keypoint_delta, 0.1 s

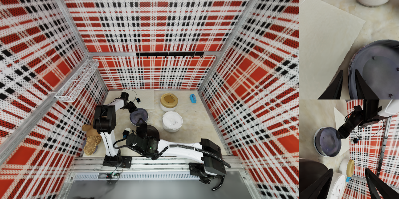R -64 592 272, -15 33 93, 4 -94 34, 73. L -139 748 499, 50 82 28, 47 1 -88, 29. Camera 796, 0 77 64, 100 1 0

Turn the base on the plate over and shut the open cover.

R500500500500504498500496502 L500502501502500494498501502
